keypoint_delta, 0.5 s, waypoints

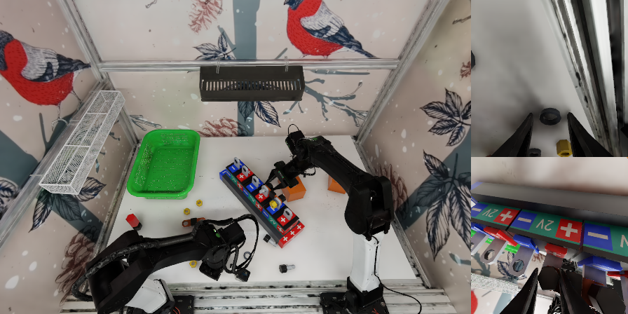R 129 747 480, -64 76 -13, 53 31 -79, 26. L -65 873 229, 0 100 0, -44 0 -90, 46. Camera 887, 0 77 64, 100 0 0

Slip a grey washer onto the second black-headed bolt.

R496501498514508479486492520 L500500500521501542482501460
